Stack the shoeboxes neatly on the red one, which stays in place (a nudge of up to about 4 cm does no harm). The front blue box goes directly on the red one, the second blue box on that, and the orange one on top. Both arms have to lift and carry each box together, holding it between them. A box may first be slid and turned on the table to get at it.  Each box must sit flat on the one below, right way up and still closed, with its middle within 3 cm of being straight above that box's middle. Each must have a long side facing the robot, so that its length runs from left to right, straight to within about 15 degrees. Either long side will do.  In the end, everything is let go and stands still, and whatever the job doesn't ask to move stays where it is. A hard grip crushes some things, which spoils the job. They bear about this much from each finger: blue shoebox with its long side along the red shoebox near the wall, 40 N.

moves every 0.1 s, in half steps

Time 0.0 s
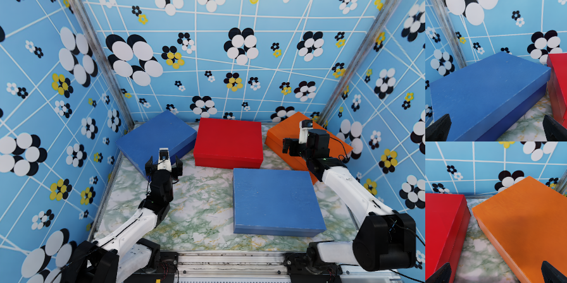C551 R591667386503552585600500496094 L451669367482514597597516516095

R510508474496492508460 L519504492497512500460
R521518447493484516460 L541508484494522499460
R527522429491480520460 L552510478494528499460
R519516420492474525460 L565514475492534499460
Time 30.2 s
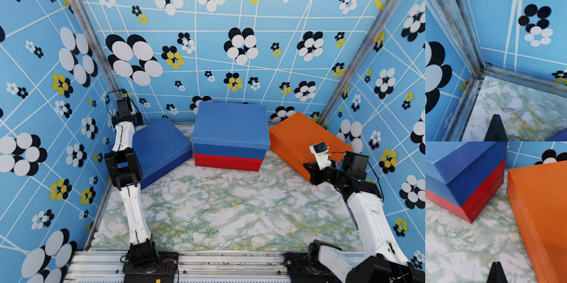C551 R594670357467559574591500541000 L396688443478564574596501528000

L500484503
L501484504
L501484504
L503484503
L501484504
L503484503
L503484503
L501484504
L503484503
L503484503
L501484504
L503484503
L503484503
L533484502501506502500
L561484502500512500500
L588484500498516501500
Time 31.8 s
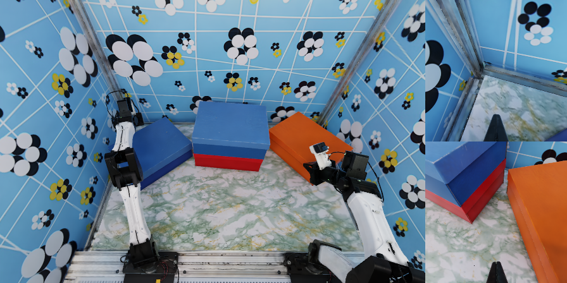C551 R594670357467559574591500541000 L396688443478564574596501528000

L582478500498514501500
L592458499503516500500
L591442498507516502500
L595442492504516502500
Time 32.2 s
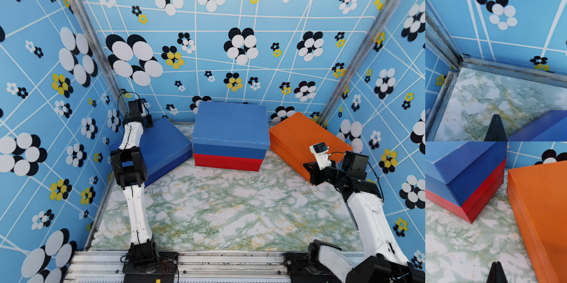C551 R594670357467559574591500541000 L409692443484567572598501520000

L576444495507512502500
L581448498504514502500
L585458493501514502500
L593458491501514502500
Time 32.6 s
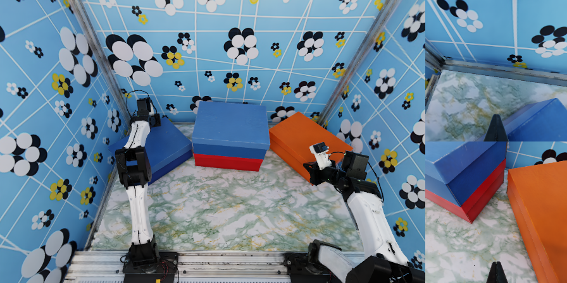C551 R594670357467559574591500541000 L420690443489567573599501514000

L578458488501512502500
L584462486500512500500
L588466485497514500500
L594468482497514500500
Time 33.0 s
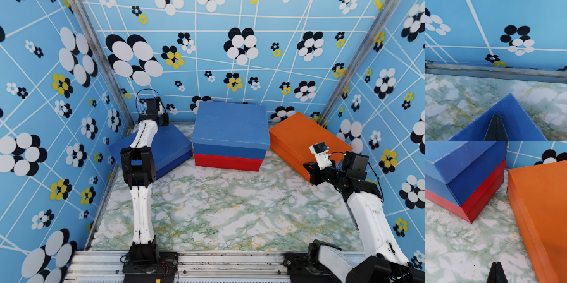C551 R594670357467559574591500541000 L434690444495568573600501506000

L577466484497510500500
L580462484497512500500
L583460484497512500500
L595460487499514498500
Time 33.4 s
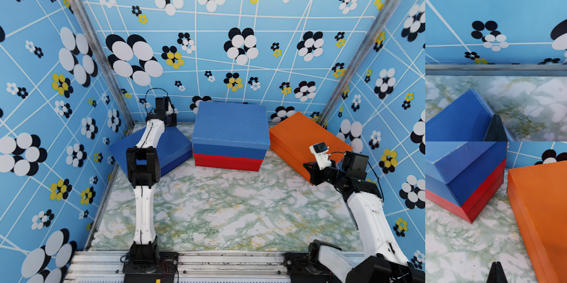C551 R594670357467559574591500541000 L445689443500569572600501499000

L579462489499510498500
L581472488499510498500
L579482489496510498500
L581494488493510498500
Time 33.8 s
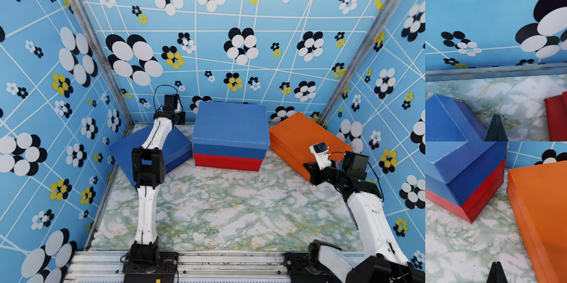C551 R594670357467559574591500541000 L458685443505569573600501492000

L578520491489510499500
L568556488483510501500
L541594487478506502500
L520614486474502503500
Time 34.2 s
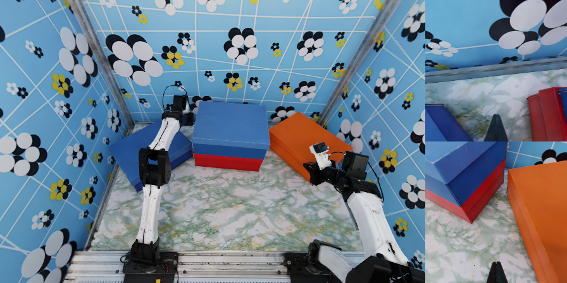C551 R594670357467559574591500541000 L467690443509571570599500487000

L507588486481500502500
L498574481484498503500
L491562476486498501500
L484542464488500502500
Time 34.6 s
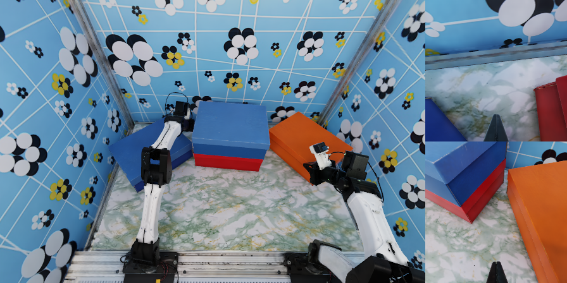C551 R594670357467559574591500541000 L466700441508576565599501487000

L479530450488500502500
L477534421478500502500
L473540398467500504500
L473542382463498505500
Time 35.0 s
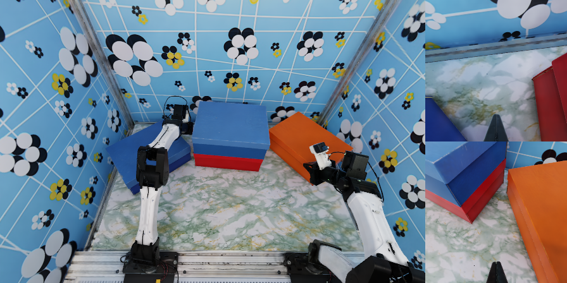C551 R594670357467559574591500541000 L466700435509576564599500486000

L475540375458498506500
L475536368458498506500
L476532370458496506500
L472528365458496506500
